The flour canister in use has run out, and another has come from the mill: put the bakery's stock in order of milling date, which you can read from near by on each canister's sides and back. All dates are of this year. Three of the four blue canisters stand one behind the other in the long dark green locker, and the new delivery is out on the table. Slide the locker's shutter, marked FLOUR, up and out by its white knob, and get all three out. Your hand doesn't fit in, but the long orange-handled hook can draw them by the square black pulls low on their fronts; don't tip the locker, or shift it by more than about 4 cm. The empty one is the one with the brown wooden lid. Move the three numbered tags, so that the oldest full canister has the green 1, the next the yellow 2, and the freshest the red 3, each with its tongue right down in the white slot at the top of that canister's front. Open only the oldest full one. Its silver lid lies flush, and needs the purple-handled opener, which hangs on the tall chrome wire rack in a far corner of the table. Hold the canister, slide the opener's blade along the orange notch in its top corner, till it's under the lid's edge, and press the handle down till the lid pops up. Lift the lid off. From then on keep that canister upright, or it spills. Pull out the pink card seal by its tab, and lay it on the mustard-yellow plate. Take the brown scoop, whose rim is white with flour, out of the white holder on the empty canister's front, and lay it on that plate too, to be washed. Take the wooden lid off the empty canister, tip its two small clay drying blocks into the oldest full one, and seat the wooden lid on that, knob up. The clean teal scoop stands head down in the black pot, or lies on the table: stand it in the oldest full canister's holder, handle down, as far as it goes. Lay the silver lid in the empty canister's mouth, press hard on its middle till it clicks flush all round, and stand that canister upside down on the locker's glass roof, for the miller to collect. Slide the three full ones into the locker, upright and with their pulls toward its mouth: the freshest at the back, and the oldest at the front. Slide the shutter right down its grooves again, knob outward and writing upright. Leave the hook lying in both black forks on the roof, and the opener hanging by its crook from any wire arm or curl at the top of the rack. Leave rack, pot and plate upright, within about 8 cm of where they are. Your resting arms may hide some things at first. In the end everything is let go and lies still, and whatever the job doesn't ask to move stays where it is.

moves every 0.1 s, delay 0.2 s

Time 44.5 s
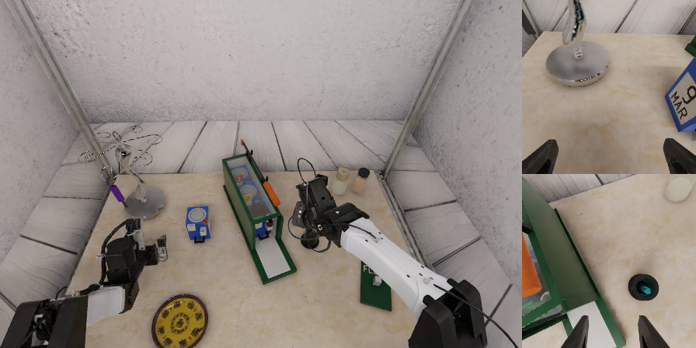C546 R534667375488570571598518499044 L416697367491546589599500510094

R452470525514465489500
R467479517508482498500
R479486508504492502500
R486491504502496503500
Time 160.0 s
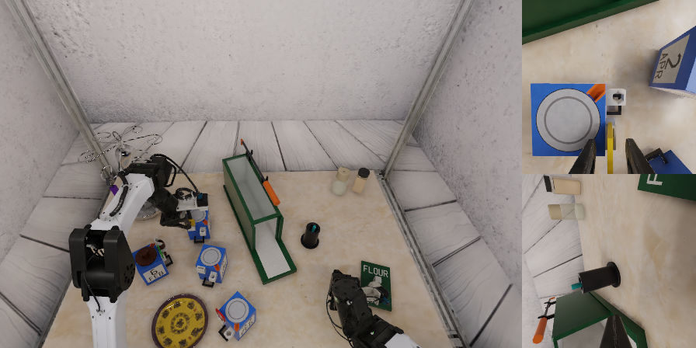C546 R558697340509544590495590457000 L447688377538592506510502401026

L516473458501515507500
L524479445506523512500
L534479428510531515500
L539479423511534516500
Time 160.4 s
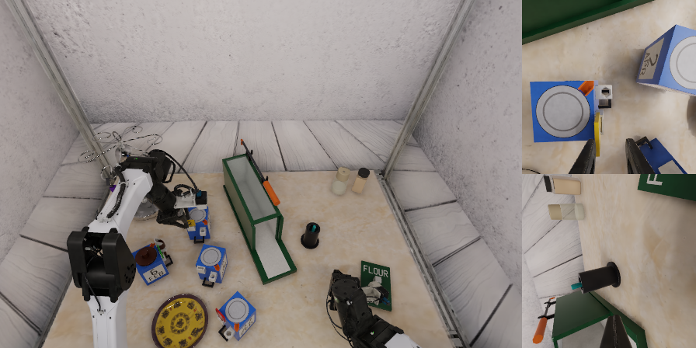C546 R558697340509544590495590457000 L448684368533594500502499400026

L536481423512532514519
L532485424511529514519
L531490424512528513510
L532492426513527512500
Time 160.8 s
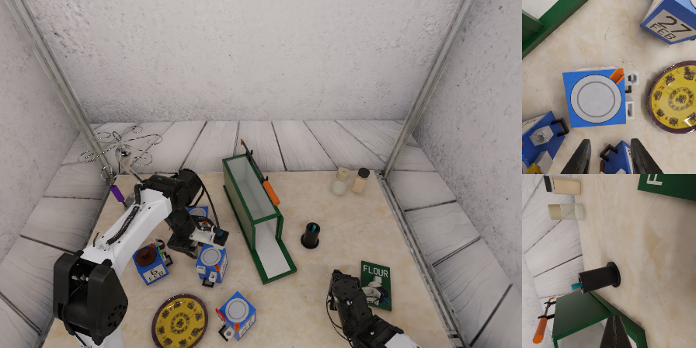C546 R558697340509544590495590457000 L463681341517598495467500405044

L528493433513523510500
L524493441513518509500
L518493455509513505500
L515493464505510501500
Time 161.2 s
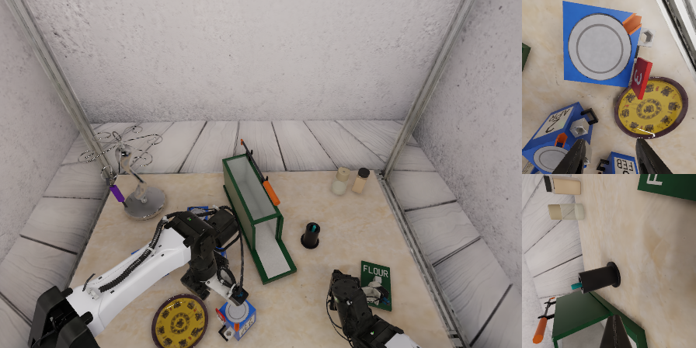C546 R558697340509544590495590457000 L475682317502600500439501421044

L509492480503505499500
L503491490502502498500
L500490495502500497500
L500490496502500497500
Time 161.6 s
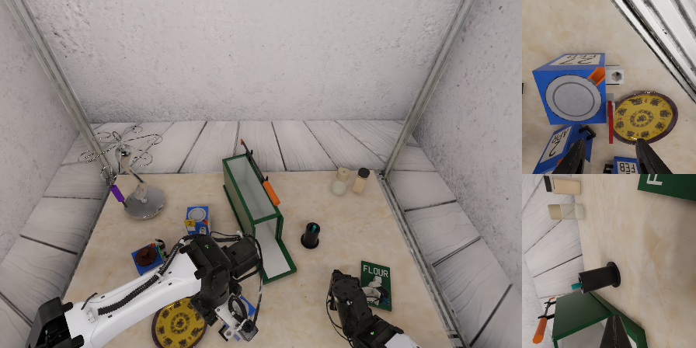C546 R558697340509544590495590457000 L479682309499600502432500427044

L500490496502500497500
L500490495502500497500
L500491496502500498500
L500494497
L500498498
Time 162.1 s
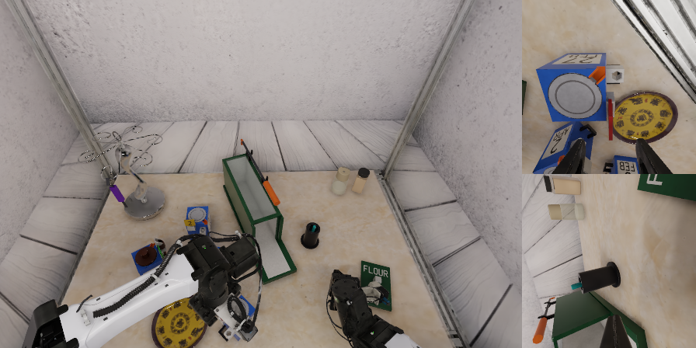C546 R558697340509544590495590457000 L479680309501600503432503427044

hold
hold
hold
hold
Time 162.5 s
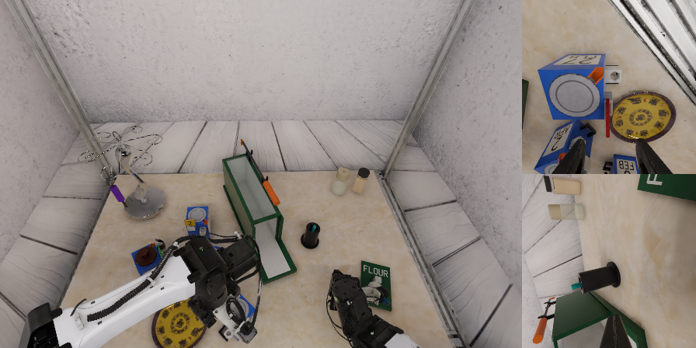C546 R558697340509544590495590457000 L478680308501600503432503427044

hold
L502504502500501499478
L503509503501501498478
L504515504501501498488
L505521504501502497500
L505522504501501497500
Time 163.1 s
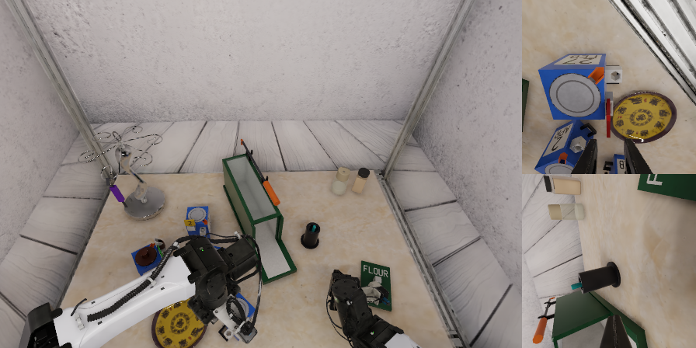C546 R558697340509544590495590457000 L479681309501600504432503427023

L506521505502501497500
L503517503501501498500
L499515500500501500500
L498511499
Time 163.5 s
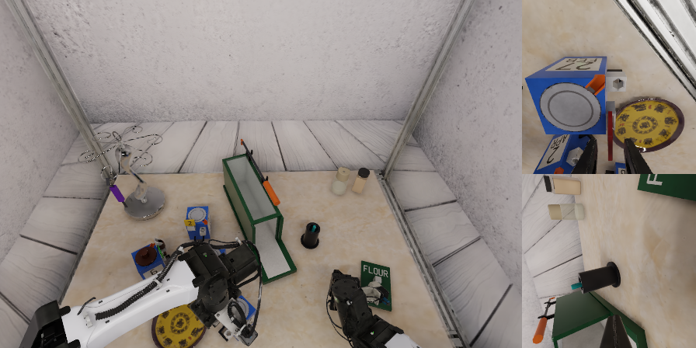C546 R558697340509544590495590457000 L479687309502600504432504427023

L498507500
L499505501
L500504501
L500504501
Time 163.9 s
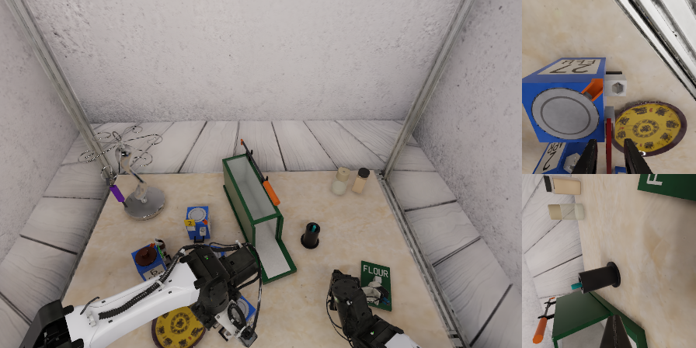C546 R558697340509544590495590457000 L479688309501600504432504427023

L499504500
L499504500
L499503500
hold
hold
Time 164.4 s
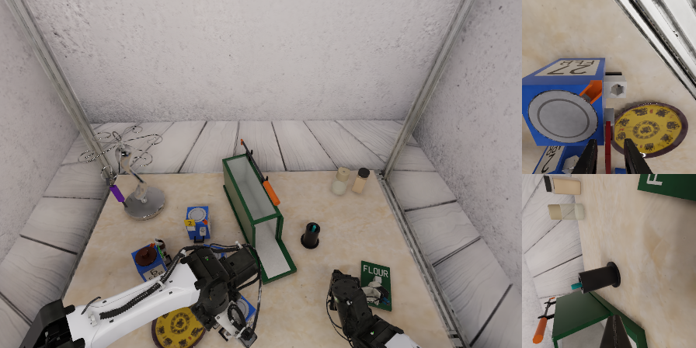C546 R558697340509544590495590457000 L479690308501600504432503427023

hold
hold
L499500500499500500477
L500499500499500500477
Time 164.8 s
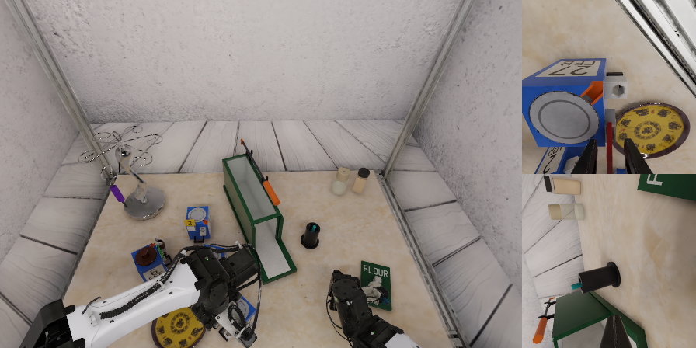C546 R558697340509544590495590457000 L479690309501600504431504428023

L500499499499500500493
hold
hold
hold
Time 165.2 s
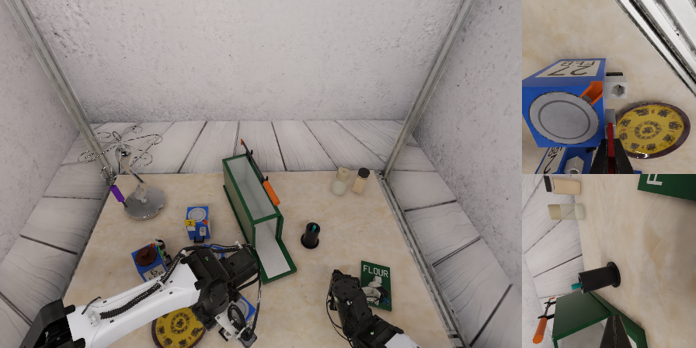C546 R558697340509544590495590457000 L479690309501600504431504428003

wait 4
L499496499
L498493499
L494486496499500502498
L490480493498500503498
L495476497499500502498
L500475500500500500498
L500482501
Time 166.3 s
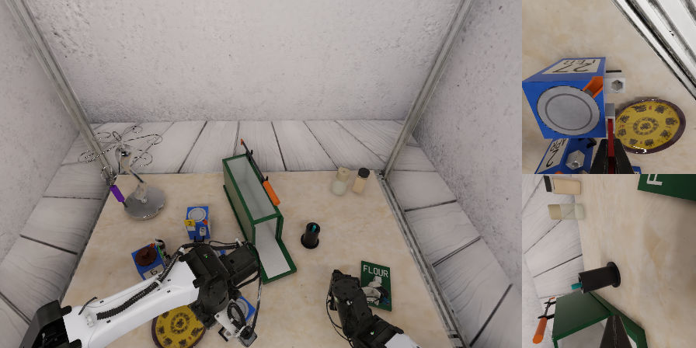C546 R558697340509544590495590457000 L479685308501600504431503428003

L501492501
hold
hold
L501500501
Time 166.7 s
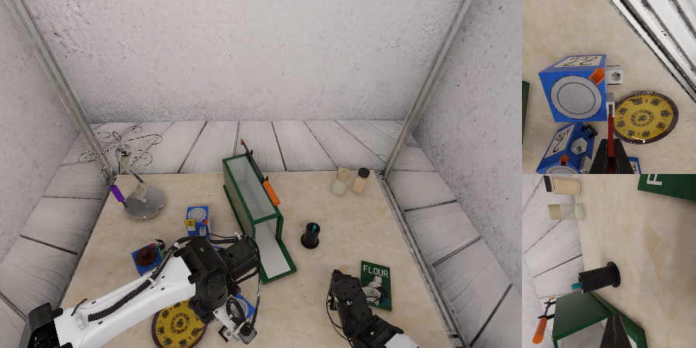C546 R558697340509544590495590457000 L479680308501600503431503428003

L502500502
L502500502
L502500502
L502500502
L502500502
L502501502
L501501501
L501501501
